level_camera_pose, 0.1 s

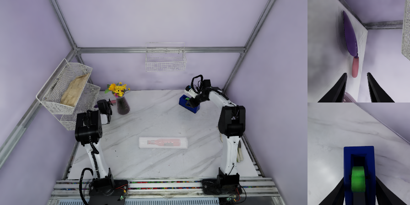R 265 791 663, -46 82 35, 67 6 74, 59. L -360 824 665, -25 47 85, -13 -88 45, 46. Camera 882, 0 77 64, 100 0 0
R566698416454582535567506574059 L410706416475547585487412545046

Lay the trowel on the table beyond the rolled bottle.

R566689417452578540567502575017
